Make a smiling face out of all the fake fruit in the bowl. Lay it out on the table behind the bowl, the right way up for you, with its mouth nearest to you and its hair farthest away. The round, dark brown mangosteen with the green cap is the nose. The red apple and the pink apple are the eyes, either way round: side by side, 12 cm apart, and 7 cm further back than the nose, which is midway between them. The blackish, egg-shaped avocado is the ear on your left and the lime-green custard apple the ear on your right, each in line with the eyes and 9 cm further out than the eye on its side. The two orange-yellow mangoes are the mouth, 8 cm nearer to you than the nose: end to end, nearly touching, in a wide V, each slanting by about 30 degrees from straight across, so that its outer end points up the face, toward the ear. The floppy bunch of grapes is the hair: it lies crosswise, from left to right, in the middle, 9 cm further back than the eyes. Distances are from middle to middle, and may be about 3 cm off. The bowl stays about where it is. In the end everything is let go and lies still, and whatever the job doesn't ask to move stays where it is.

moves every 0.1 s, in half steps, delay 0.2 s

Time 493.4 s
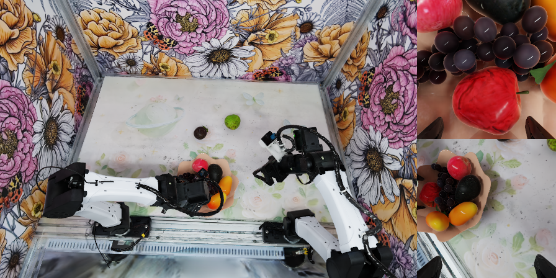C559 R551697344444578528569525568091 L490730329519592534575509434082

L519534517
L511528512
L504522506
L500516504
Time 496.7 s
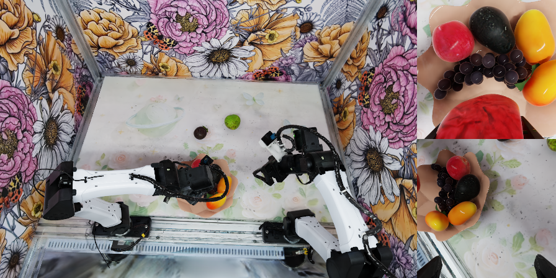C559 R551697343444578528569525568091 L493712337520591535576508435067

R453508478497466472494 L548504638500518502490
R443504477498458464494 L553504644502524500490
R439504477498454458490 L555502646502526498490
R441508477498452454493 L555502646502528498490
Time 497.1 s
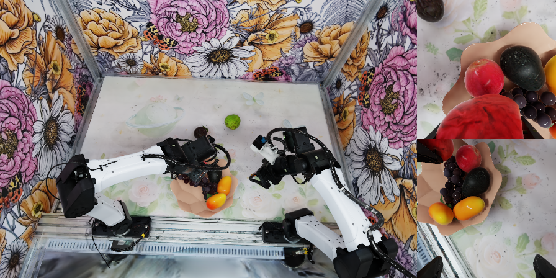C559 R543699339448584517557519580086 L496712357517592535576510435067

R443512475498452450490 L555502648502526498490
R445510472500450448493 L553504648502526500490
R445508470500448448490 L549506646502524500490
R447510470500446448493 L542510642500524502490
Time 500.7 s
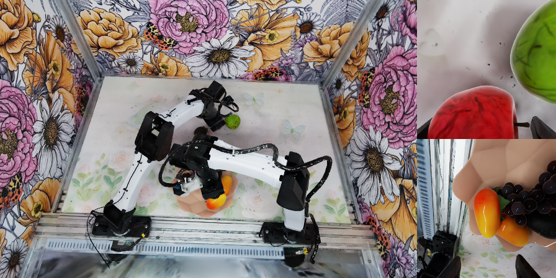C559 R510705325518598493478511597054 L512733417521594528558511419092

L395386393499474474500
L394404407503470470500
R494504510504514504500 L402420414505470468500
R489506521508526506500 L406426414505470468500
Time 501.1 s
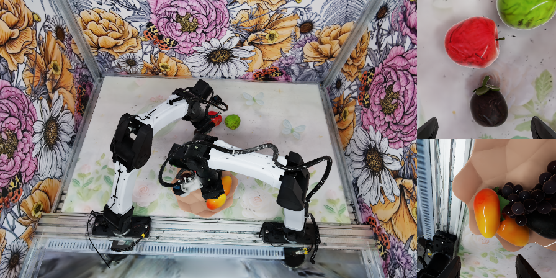C559 R510705325518598493478511597054 L495720400523594526566504425092

R485512533514546509500 L408428412505472468500
R484516543519560513500 L406428410505472468500
R482520555523572515505 L404432406505474468500
R483520557523578515505 L401438402501474470500
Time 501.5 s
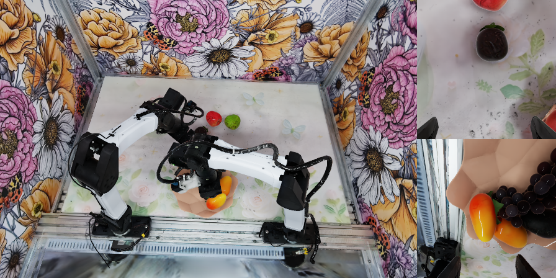C559 R507706327513599495492506599054 L476713384530591528577495436092

R481516559525582519506 L401446394497476472500
R479516561527582519500 L399454386493478474500
R481516561527584519500 L402462380489482474500
R479512563529584521500 L408468378487486477500
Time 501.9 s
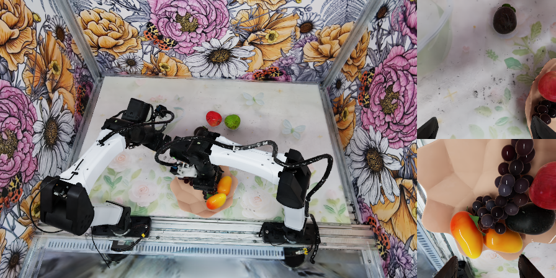C559 R504710335507600501528497596061 L457704370536586537585485450092

R479514565529586521505 L429476389487492479500
R479516565529586521505 L449484398487500481500
R479516567529586521506 L478490419489508484500
R481522567529584519500 L497490436493512486500
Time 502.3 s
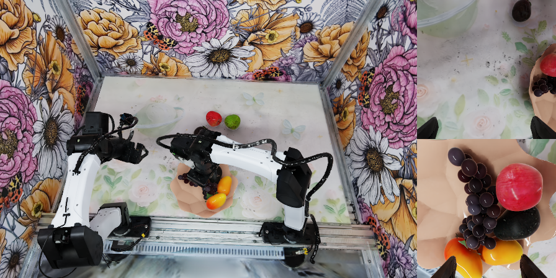C559 R502712343502599512562490578065 L439699357538583540590476465092

R485524561525576515500 L512488459500514490500
R488524555523566513500 L517484473502512492500
R492516544519552511500 L517484483504508494500
R494508538516540509500 L516486489504506494500
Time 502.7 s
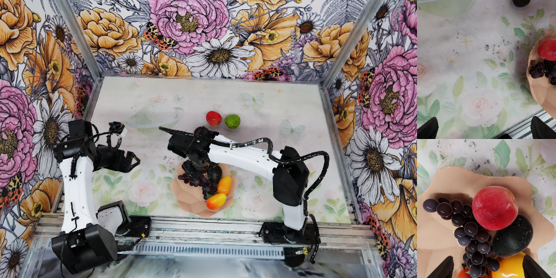C559 R499714349501598521585488551068 L437699350542584535589471464092

R495504532514528507500 L514484491504504496500
R497504528512522505500 L512486493504504496500
R497522532510516504500 L510486494504502496500
R498544536508512504500 L506488498
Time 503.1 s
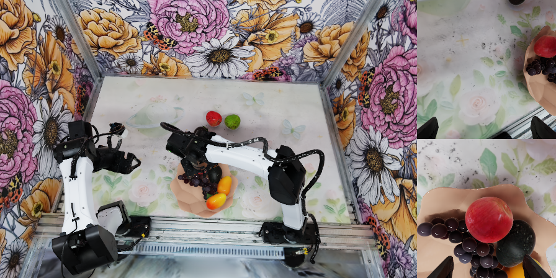C559 R498716352502597525592488538068 L438699349543583535588470463092

R500566540508508502500 L504492500
R504582540508506502500 L500496502
R500572538508504502500
R496556536508504504500
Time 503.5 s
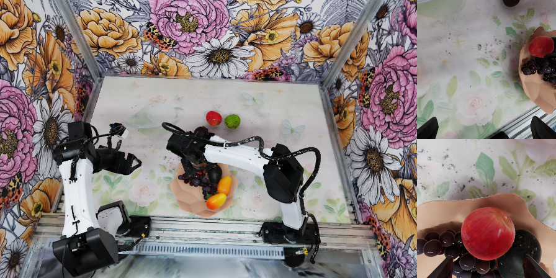C559 R499725355504597525593488534068 L439697349545582536587469462092

R491538532508502506500
R497534526508502504500
R501524520506502502500
R503518516506502500500
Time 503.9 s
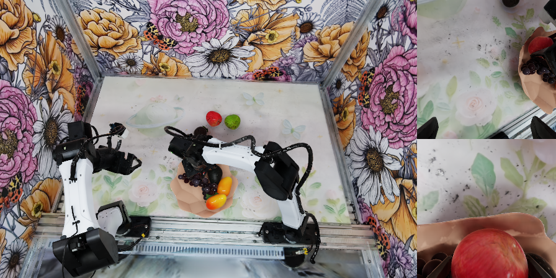C559 R498730358502596526594489533068 L439697349545582536587469461092

R505512514
R505510512
R505510512506502500469
R503510512506502500469
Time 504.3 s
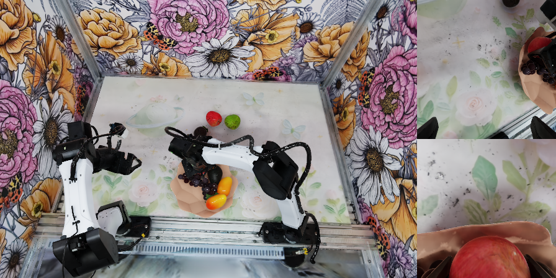C559 R498731358502596527594489533066 L439697349545582536587469462092

R502510510504502500475
R502506508504502500477
R502506508504502500477
R502506508504502500477
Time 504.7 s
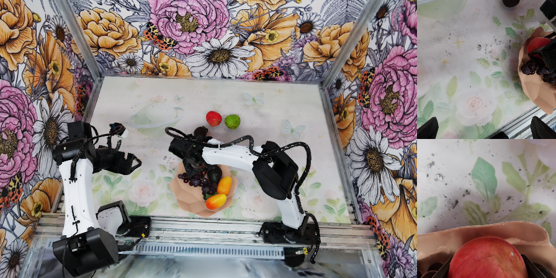C559 R498732359502596527594489533061 L439697349545582536587469462092

R500480506
R500454504
R500410504
R500370504
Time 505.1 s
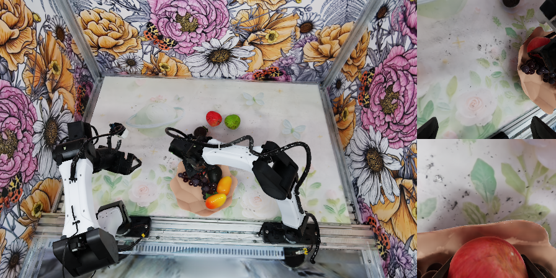C559 R498730359502596528594488533061 L439697349545582536587469462092

R502386502
R512422493
R521458487
R515464487
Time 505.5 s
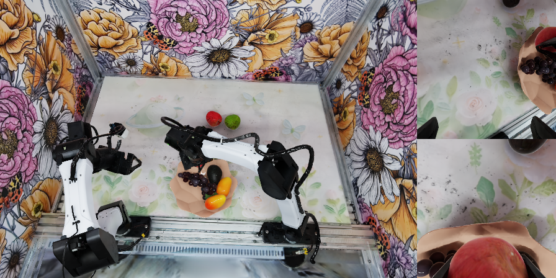C559 R496720361501596530594489532061 L439697349545582536587469462092

R510464494
R506462496
R502462498
R496466500502500506490
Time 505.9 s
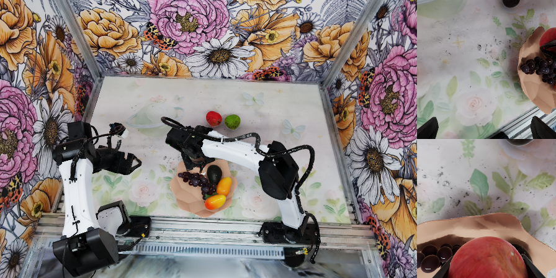C559 R498720360505596528594486532061 L439697349545582536587469462092

R496478500
R498494500
R500506498
R500508498
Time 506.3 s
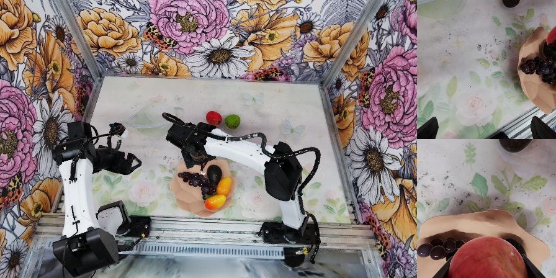C559 R498714360502596529594488532061 L439697349545582536587469462092

R498508498
R498508498
R498506498
R498506498
R498506500
R498506500
R498506498
R498506498
R498506498
R500506500
R500506500
R500506500
R498506500
R522498491500492506490 L516504499502514504500
R545488482503484514490 L532508499504528506500
R583468468507470526490 L554516500506546510500
R597430468514460541490 L568524499509558514500
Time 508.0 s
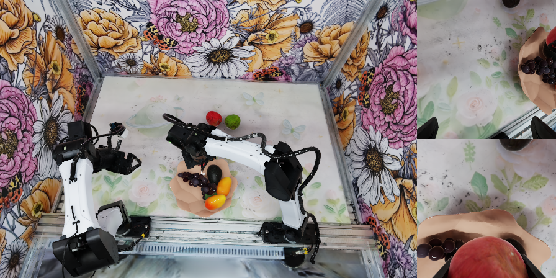C559 R504718357502596527593488535061 L442697349546582534584472454092

R601408469521452555490 L576532499509566518500
R597410468523444559490 L578538498509570520500
R592426464521440555490 L578542498509572520500
R586438458518436551490 L576542501511572520500
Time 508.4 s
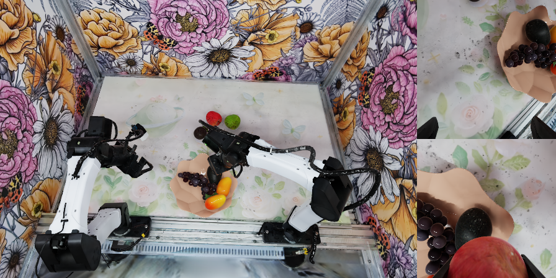C559 R523708352479593530588504547061 L454699348550584521566479428092

R566448459518440543490 L576540501515572519500
R550456458516442535490 L578532502517574519500
R524472457511448526490 L578526506519574517500
R508484460507456520490 L581522510521576515500
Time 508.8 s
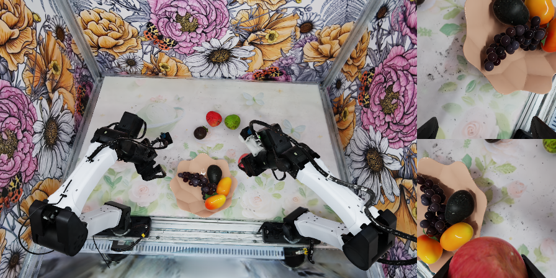C559 R541699349454582533577517562061 L467706346547588502533485407092

R494494464503466514490 L580524508521576515500
R489496470502474510490 L580526504519578517500
R485494479502482508490 L572526503517572515495
R487494485502488508490 L564524503515568515495
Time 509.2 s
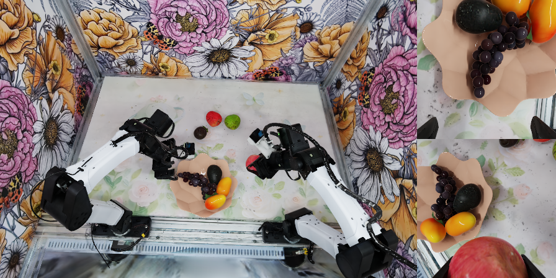C559 R543698346445579527566521573061 L483710347538592490489494401092

R489494486502490506490 L548520500513556513500
R491494488502492506490 L536516496511546512500
R494496490502494506490 L516514491506532510500
R496498494 L505510488502522510500
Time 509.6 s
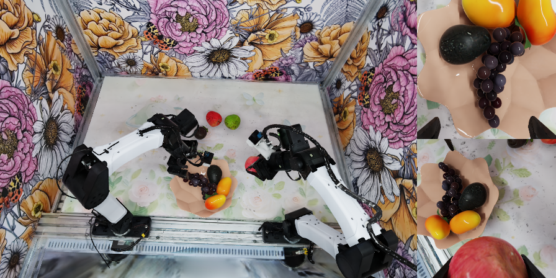C559 R542698345443578526563521575061 L492713349531594487464499407088

R498500496 L497508488498512508500
L493508486496508508500
L491508484496504508500
L489508484496502508500
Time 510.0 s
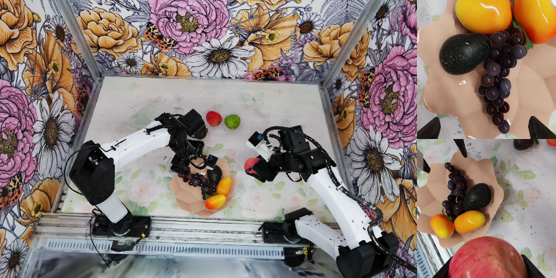C559 R542697344441577525561522576061 L494713349530595488457502410088

L489508484494502508500
L491508484494502508500
L491506486496502506500
L494504490
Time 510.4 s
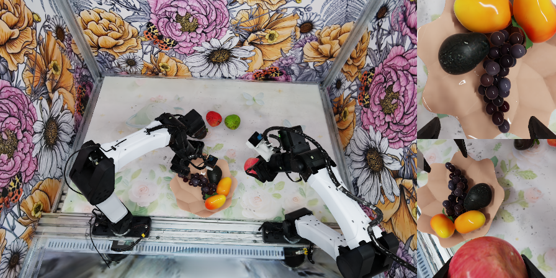C559 R542697344441577525561522576061 L494714349528595487456501410088

L496502494
L498502496
hold
hold
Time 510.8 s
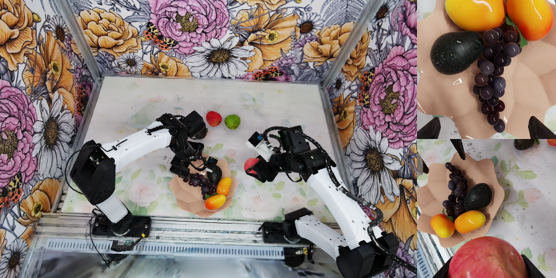C559 R542697344441577525561522576061 L493714347527595486455499411088

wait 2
L504516492496488502500
L509532486492478504500
L517554479490460504505
L527568479488448505505
L533580484492456502500
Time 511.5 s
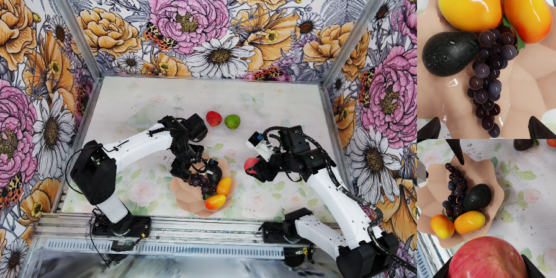C559 R542697344441577525561522576061 L493718344525596484461495408090

L542584494498468498500
L540574504502480496500
L534562508504486494500
L529544511506490494500
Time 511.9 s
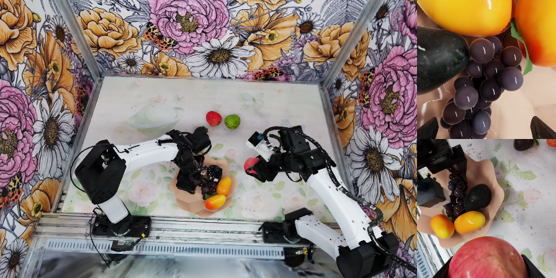C559 R542697344441577525561522576061 L496731340523596483476489404092

L525534511506492494500
L521522511504494494500
L514514509504496496500
L510510508
